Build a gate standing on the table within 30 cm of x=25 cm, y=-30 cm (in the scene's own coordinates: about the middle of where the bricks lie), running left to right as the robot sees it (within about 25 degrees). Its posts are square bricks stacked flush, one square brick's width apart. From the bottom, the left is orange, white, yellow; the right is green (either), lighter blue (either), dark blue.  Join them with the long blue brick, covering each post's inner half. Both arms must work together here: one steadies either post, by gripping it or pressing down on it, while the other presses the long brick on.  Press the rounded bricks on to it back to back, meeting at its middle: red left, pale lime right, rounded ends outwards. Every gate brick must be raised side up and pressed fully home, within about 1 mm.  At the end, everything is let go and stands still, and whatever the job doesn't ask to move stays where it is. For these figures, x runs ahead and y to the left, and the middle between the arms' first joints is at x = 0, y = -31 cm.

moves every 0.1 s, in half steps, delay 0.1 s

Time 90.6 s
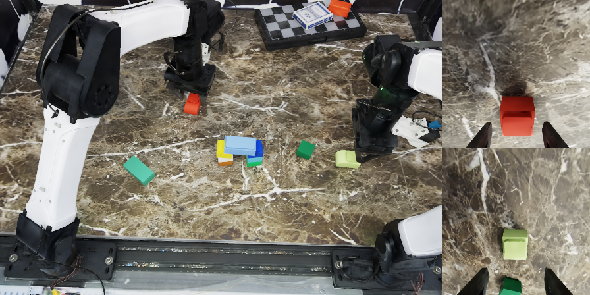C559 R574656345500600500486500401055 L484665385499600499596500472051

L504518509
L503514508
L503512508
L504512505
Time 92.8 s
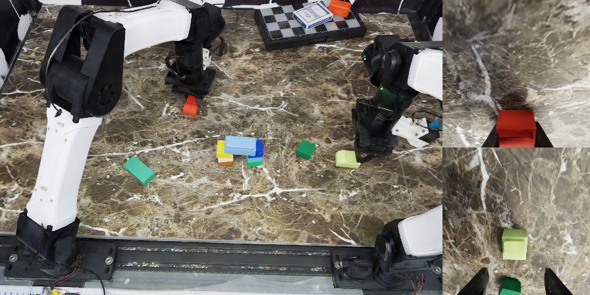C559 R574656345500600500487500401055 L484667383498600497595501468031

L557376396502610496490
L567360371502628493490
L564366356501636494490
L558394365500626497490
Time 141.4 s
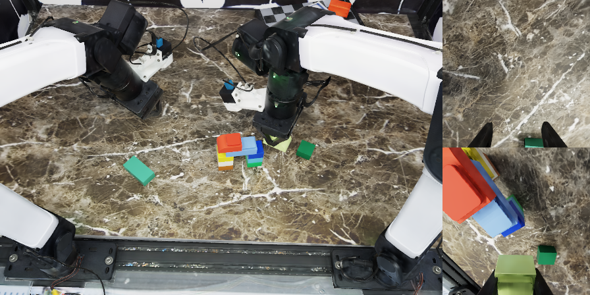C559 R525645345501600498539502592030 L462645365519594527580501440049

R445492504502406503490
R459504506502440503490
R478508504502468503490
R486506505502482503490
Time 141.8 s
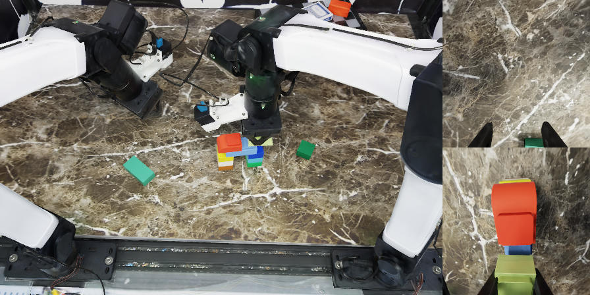C559 R518645345502600498494502600030 L462645365519594527580501440049

R488500504504490505490
R490500503502494503490
R490500500
R490500500
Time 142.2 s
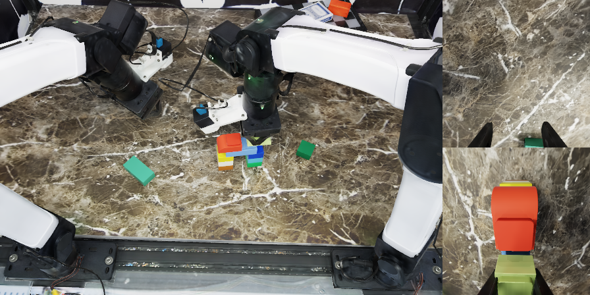C559 R517646345502600499490501600030 L462645365519594527580501440049

R492500499
R492500499
R493498500
R494498499
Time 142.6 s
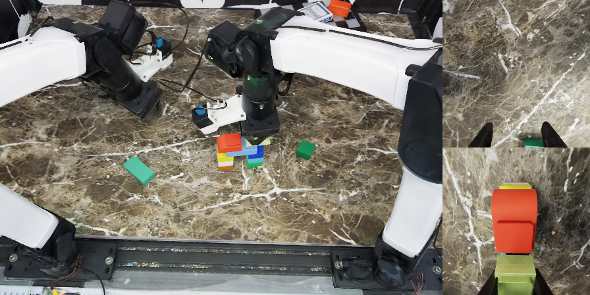C559 R517646345501600500489500599030 L462645365519594527580501440049

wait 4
R494500499
R492502499
R490504500
R490506500
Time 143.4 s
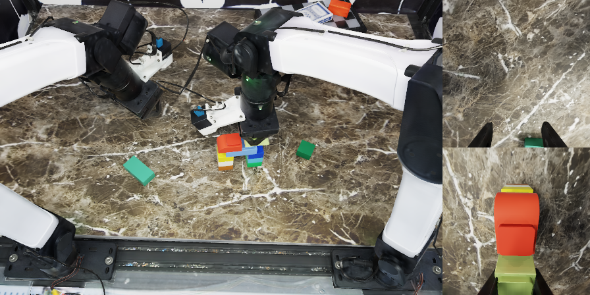C559 R516646345501600500488500599030 L462645365519594527580501440049

R491506502
R493506500
R496506501
R497506500
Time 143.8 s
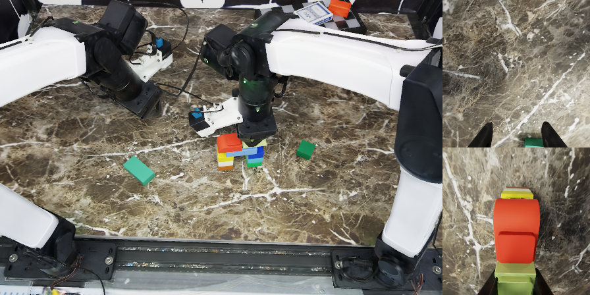C559 R515647345501600500487500599030 L462645365519594527580501440049

R499506498
R500506497
R500506497
R502506496
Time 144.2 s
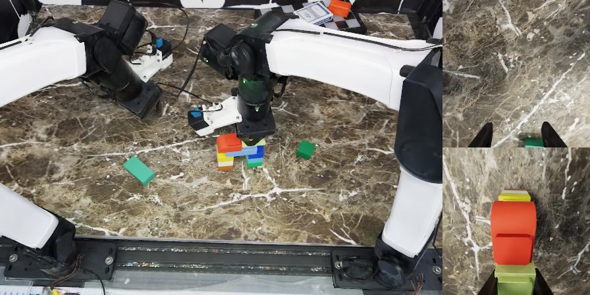C559 R514647345500600501487499599030 L462645365519594527580501440049

R502506496
R502504496
hold
hold
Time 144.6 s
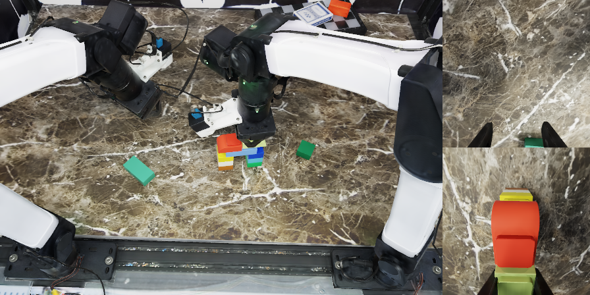C559 R515648345501600500488500599030 L462645365519594527580501440049

hold
R503510498496498498490
R506520495495498496490
R508524494494498495490
R511526492494500492490
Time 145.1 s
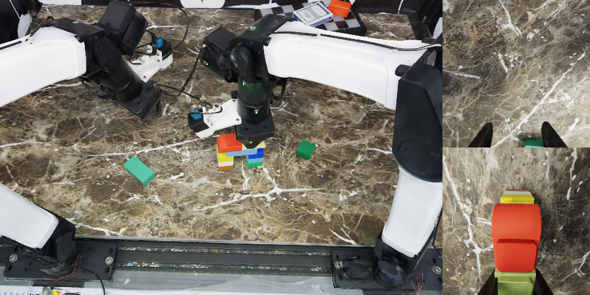C559 R515649345501600499489501599030 L462645365519594527580501440049

R514534489490500490490
R517540487489498488490
R519544483486498485506
R524550479485498484500
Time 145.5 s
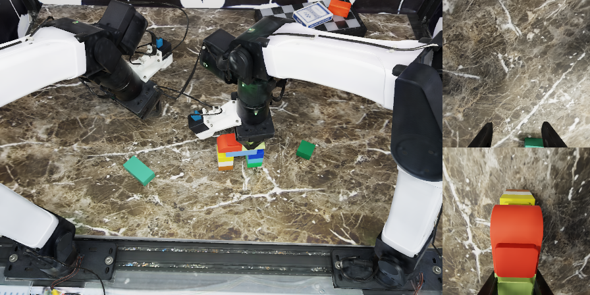C559 R515649345501600499489501599030 L462645365519594527580501440049

R524548479485500484500
R524548479485500484500
R524548479485498484500
R524548479485498484500
R524548479485498484500
R524548479485498484500
R524548479485498484500
R524548479485498484500
R514528489491500492500
R503508498497500500500
R502504499499500498520
R500502500500500500520
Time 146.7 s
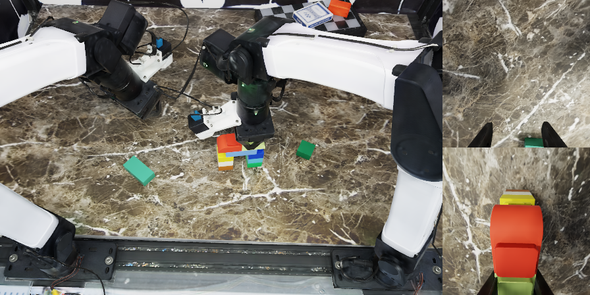C559 R514650345501600499489501599034 L462645365519594527580501440049

R500500500500500500513
hold
R506480495499500498500
R513460490495500496500
R509436496499498498500
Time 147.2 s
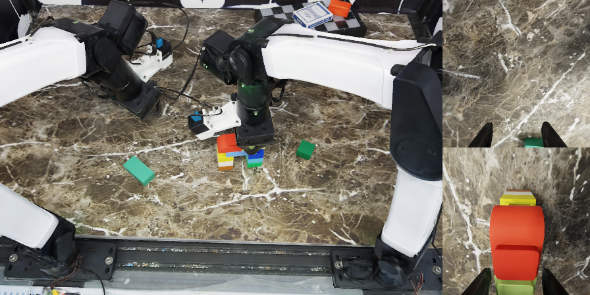C559 R515650344502600498489502599050 L462645365519594527580501440049

R501414504502498503500
R532428503504496505520
R571446494502492503520
R614464481500492500511
